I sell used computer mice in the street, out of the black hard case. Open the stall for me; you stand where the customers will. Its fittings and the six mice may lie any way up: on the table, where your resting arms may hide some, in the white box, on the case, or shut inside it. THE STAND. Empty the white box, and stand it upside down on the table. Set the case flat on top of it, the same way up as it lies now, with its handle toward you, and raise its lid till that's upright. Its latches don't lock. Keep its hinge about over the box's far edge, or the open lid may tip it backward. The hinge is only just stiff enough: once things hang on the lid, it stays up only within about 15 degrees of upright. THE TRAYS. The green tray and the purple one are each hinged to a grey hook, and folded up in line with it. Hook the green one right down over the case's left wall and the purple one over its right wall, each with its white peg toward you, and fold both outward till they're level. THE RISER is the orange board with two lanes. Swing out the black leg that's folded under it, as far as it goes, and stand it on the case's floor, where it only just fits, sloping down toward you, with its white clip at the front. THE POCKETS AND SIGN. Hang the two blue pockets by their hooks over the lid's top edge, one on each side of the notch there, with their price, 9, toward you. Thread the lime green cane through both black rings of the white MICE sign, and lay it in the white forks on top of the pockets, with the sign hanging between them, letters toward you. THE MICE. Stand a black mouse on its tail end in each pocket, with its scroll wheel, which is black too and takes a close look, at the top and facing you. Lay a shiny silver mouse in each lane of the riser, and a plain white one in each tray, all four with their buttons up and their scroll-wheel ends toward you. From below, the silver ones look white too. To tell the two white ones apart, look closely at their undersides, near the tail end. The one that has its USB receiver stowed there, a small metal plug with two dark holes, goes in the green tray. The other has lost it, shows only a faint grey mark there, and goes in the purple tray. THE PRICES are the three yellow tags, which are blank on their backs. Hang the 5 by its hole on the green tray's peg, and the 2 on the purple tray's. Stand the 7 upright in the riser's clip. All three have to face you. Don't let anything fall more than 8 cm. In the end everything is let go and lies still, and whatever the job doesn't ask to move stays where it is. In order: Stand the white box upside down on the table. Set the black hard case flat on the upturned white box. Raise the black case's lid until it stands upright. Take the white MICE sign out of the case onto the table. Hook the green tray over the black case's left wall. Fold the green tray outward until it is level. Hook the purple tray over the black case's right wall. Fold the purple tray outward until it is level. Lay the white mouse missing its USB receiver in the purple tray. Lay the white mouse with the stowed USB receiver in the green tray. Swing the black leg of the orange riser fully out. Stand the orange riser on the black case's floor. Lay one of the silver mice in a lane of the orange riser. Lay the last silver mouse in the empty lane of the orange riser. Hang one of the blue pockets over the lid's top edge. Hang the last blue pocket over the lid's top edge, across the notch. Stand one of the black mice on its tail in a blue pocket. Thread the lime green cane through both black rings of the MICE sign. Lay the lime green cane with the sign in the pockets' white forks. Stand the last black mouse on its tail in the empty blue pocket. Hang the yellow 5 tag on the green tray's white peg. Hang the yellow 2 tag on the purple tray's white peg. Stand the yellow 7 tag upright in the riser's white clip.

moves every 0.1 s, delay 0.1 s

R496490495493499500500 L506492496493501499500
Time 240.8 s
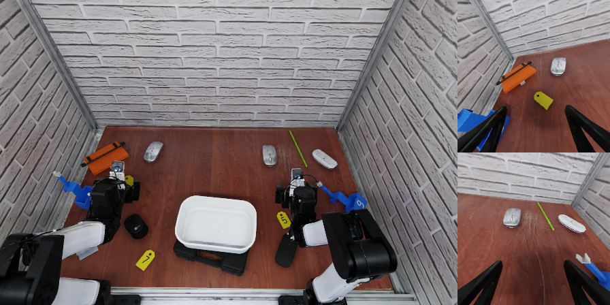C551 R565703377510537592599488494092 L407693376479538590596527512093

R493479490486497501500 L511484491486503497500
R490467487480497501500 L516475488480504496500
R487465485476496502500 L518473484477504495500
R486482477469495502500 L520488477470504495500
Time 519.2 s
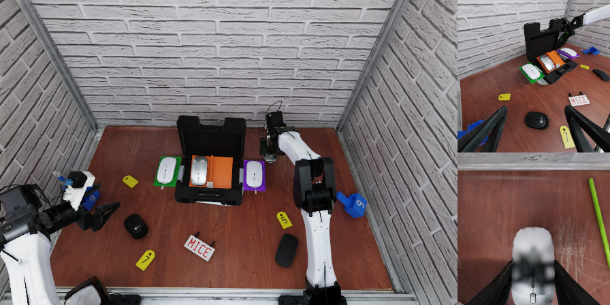C551 R549712424500588548600500499056 L419661340557540572578501438091

R499484501
R499492501
hold
R499505500
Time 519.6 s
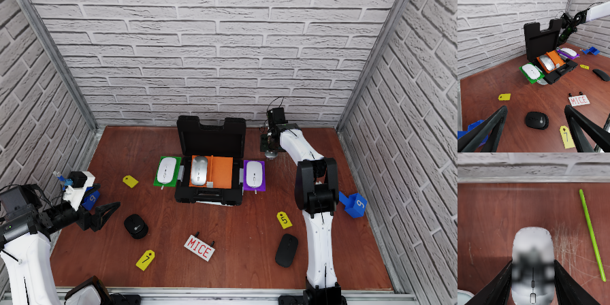C551 R549706424500586551600501499056 L419661340557540572578501438091

R499504500
R499504500
R500504501
R500504501
R500504500
R499505500
R500505500
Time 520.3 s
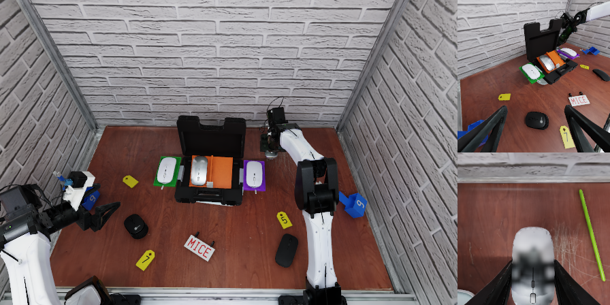C551 R549706424500586551600501499056 L419661340557540572578501438091

R500505500
R502489483
R503474467501501500500
R504458451
R504438450506501501500
R503430454509501501500
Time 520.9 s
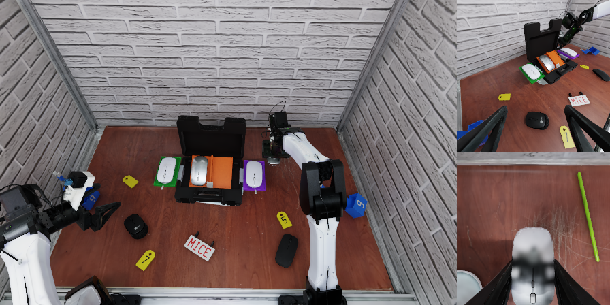C551 R551702413500588548600500499056 L419661340557540572578501438091

R501437451507501500500
R494451447505501500500
R488461443503502499500
R481473448503503499500
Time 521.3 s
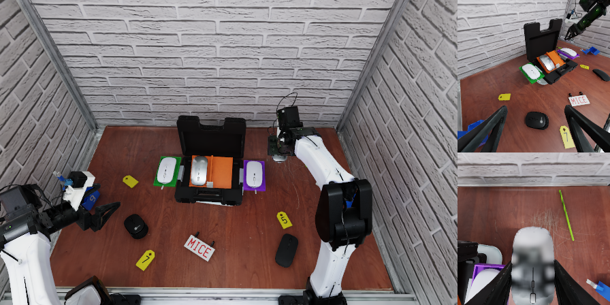C551 R550680400498582557600502500056 L419661340557540572578501438091

R477479456504504499500
R477484463505505499500
R474495471506506498500
R470500478507506498500
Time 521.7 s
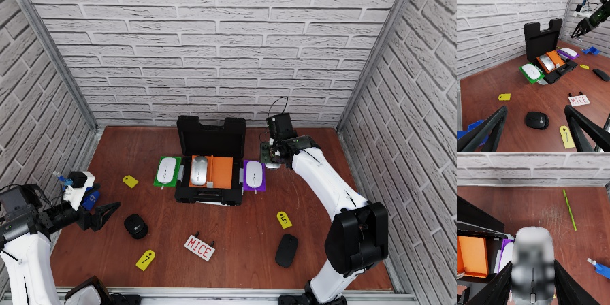C551 R540672386498579561600502501056 L419661340557540572578501438091

R467503484509507499500
R480500493508507500500
R481501498510508500500
R478502502511508500500
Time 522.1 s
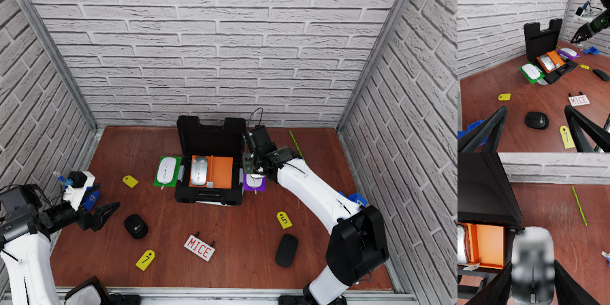C551 R528675380498577564600500502056 L419661340557540572578501438091

R471508503512508500500
R475508502509505500500
R477515506508506499500
R476518507508507499500
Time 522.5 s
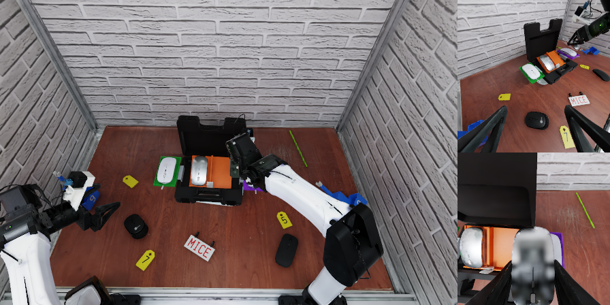C551 R517675379498571570600502501056 L419661340557540572578501438091

R472520508509507499500
R475518505508506499500
R481514505508506499500
R487510506508507499500
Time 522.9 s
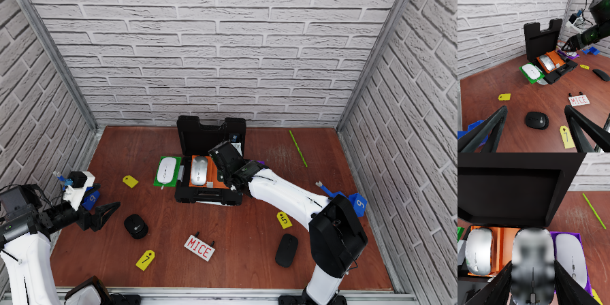C551 R508680380500567574600501499056 L419661340557540572578501438091

R488509506507506499500
R488509505506505499500
R490507505506505500500
R492503506506505500500
